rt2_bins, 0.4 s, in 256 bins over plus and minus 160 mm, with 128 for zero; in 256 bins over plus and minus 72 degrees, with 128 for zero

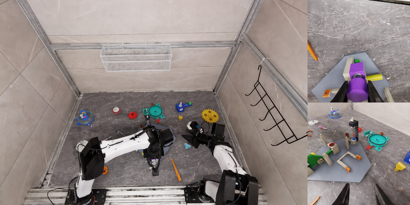R 286 -234 136, 54 73 -41, 81 -59 1, 39. L 173 -45 93, -1 1 -100, -8 100 1, 27. Camera -104 -50 896, 64 0 -77, -2 -100 -1

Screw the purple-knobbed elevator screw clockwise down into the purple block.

0 128 128 128 128 128 128 145 129 128 128 128 127 129 123
